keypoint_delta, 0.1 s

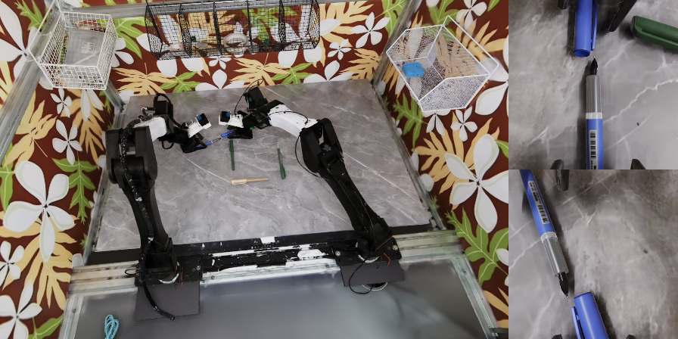R -114 840 668, -76 65 7, -8 -20 98, 37. L -221 829 614, 57 77 30, 45 2 -89, 37. Camera 857, -2 86 51, 100 2 0

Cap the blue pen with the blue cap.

R501503502502502508505504500 L498512498497505494492506501
